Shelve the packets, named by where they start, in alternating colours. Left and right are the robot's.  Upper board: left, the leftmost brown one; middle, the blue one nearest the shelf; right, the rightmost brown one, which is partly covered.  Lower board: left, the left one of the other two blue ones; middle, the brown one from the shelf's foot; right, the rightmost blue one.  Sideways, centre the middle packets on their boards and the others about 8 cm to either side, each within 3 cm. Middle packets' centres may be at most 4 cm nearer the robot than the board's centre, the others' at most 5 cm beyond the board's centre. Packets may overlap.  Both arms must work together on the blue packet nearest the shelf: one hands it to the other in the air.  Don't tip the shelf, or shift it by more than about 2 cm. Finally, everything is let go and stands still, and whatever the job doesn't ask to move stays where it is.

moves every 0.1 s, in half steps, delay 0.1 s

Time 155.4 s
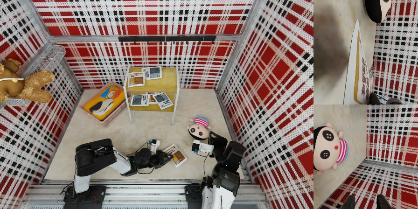C551 R567666339497538593499407538025 L521705323592530526529405508009

L494518495495502504492
L498514497
L499510498
L500510500
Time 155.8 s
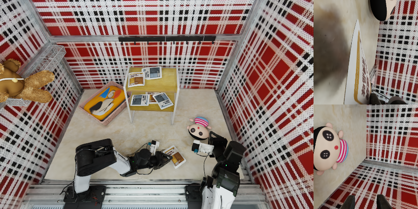C551 R567666339497538593499407538025 L521706322592532524531405509009

L498506501
hold
hold
hold
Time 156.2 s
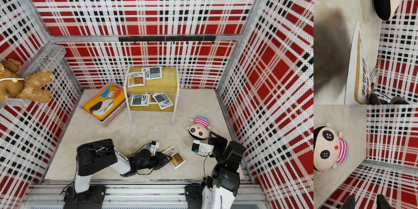C551 R567666339497538593499407538025 L520707322591533524531406510009

L501496502
L501496502
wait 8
L505460509500490500492
L509420518500482500492
L509380531502474499492
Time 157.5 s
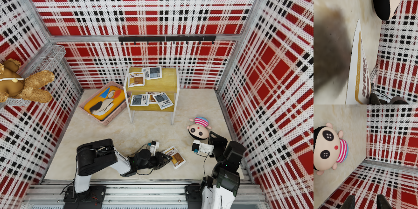C551 R567666339497538593499407538025 L520707322591534525532406511009

L514348540504468495492
L503354546502464499492
L490378549498462507492
L480396549494462512492
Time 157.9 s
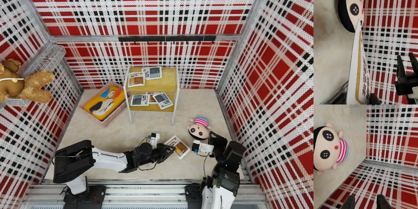C551 R567666339497538593499407538025 L523682328589526538523403511009

L475396550494462512492
L469390552496464511492
L465386553497464510492
L459384558497462510492
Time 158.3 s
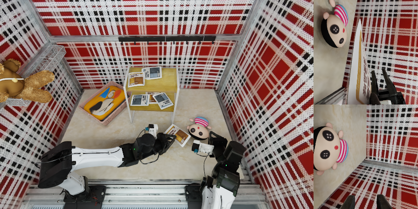C551 R567666339497538593499407538025 L523664335582527551522404515009

L455384560496462508492
L446386567496460508492
L440386569498460507492
L433390570498460507492
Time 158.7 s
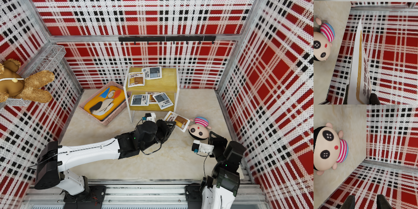C551 R567666339497538593499407538025 L521645344573527563519404519009

L430394572498462507492
L425414579497462510492
L423434583496464511492
L445480586494474515492
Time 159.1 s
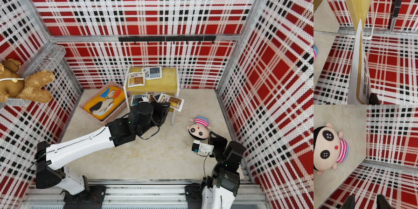C551 R567666339497538593499407538025 L513624356561523576512403519009

L466510587491484515492
L485524588493492513492
L495522585494498512492
L499508580496502508492
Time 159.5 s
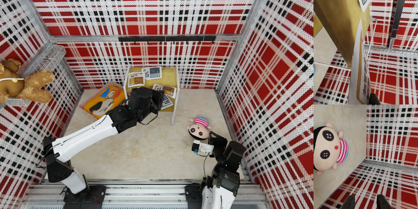C551 R567666339497538593499407538025 L508624372552527581513404523009

L499494577499504506492
L498492572
L499496564501504504492
L499502544499504506492
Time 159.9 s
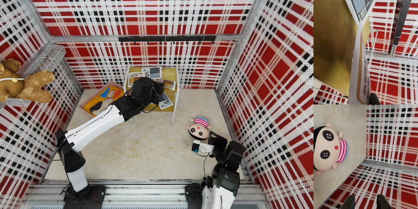C551 R567666339497538593499407538025 L509625387552527581513404524008

L499510528499504506492
L497510522499504506492
L495504514
L495504516
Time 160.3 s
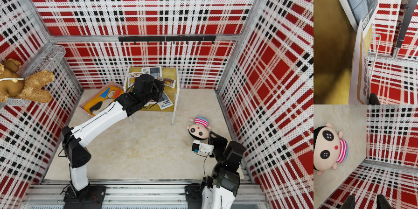C551 R567666339497538593499407538025 L509628391552529580515404526008

L494502515
L494504515
L494504512
L495510509502500503514
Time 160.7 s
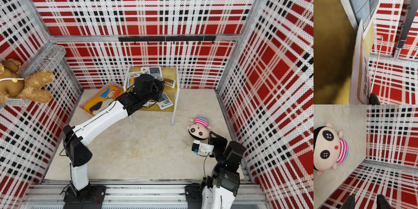C551 R567666339497538593499407538025 L509629393553529580515404525008

L495516506502500503506
L494522505501500504516
L494518505502498503509
L491504505504498502507
